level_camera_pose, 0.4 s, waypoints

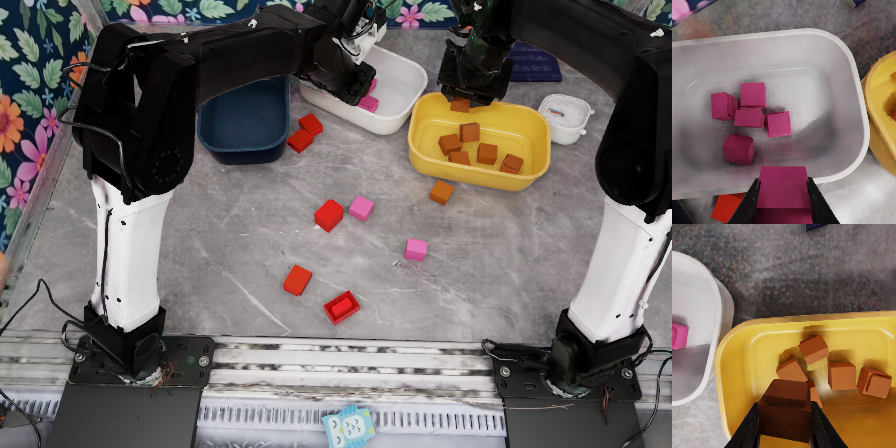R 212 567 550, 4 95 30, 95 5 -30, 34. L 34 582 590, 35 81 47, 78 2 -62, 31. Camera 693, 0 88 48, 100 0 0
R553642388504595530595505470034 L509646398535581547578502438031

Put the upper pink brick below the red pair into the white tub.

R560638387504594534596506472019 L517645413541571558581500442019
